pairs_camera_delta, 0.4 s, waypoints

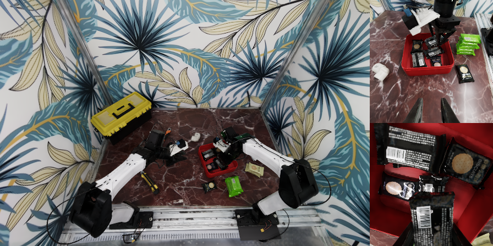R 222 206 879, -13 53 84, 80 -45 41, 42. L -6 167 788, 82 23 52, 19 76 -62, 22. Camera 895, 2 -62 -78

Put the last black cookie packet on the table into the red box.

R: position x=-1 y=-5 z=+4 rotation rx=+2.9 ry=+0.7 rz=+0.6 grip=-2 | L: position x=+0 y=+0 z=+0 rotation rx=-0.1 ry=+0.0 rz=+0.1 grip=+1
